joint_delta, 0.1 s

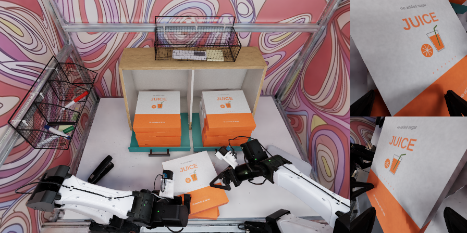R joints 26 66 37 -38 -47 -2, 155 -92 119, -8 77 -63, 58 -48 -66, 92. L joints -93 62 36 -38 -38 -81, 89 65 106, 59 -37 -72, -16 -92 35, 93. Camera -140 57 870, 63 4 -78, 6 -100 0

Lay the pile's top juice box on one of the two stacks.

R503498501501503501499 L498498498497490499499
